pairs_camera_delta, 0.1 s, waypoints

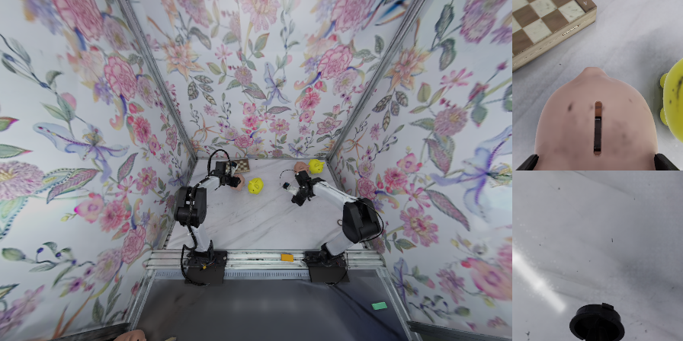R 246 187 893, -13 50 85, 61 -63 47, 0. L -144 63 976, 37 7 92, 87 31 -38, 75. Camera 885, 0 -65 -76

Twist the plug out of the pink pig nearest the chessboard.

R: position x=+10 y=+35 z=+23 rotation rx=-10.7 ry=+9.5 rz=+1.3 grip=-1 | L: position x=-19 y=-10 z=+14 rotation rx=+4.5 ry=-4.6 rz=-0.4 grip=-40
